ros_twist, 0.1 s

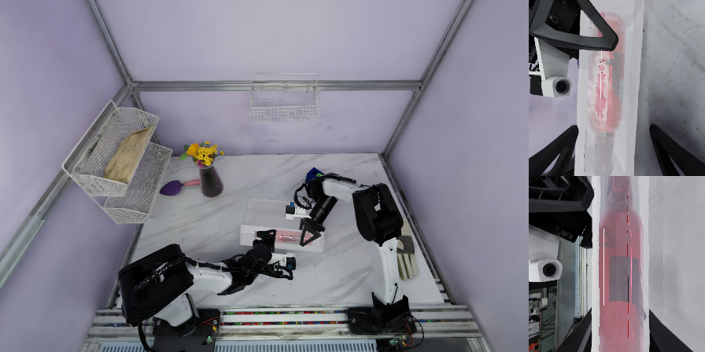R 252 -80 60, -58 52 -62, 72 -3 -69, 51. L 234 30 71, 73 -46 -50, -55 3 -84, 93. Camera -128 65 882, 64 -1 -77, -1 -100 0

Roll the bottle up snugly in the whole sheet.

right_twist: {linear: {x: 0.025, y: -0.018, z: -0.006}, angular: {x: -0.03, y: -0.03, z: -0.08}}
right_gripper: {position: 0.010}
left_twist: {linear: {x: 0.033, y: 0.002, z: -0.005}, angular: {x: -0.07, y: -0.04, z: 0.09}}
left_gripper: {position: 0.082}
